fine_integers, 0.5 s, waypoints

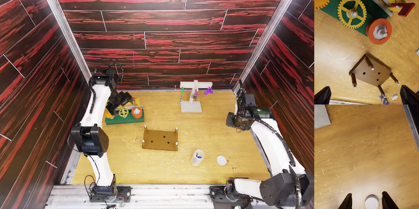R 292 -332 214, 41 -13 -90, -32 -95 -1, 40. L 382 247 233, 15 -25 -96, 59 -76 29, 89. Camera -124 62 885, 63 0 -77, 0 -100 -1
29210,-33204,21373,29622,-4950,6754,3992,38247,24708,23284,26971,9176,932,8919

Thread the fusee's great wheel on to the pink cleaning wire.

29226,-33193,21385,29624,-4948,6784,4004,41994,31569,19732,28725,8792,2021,9000
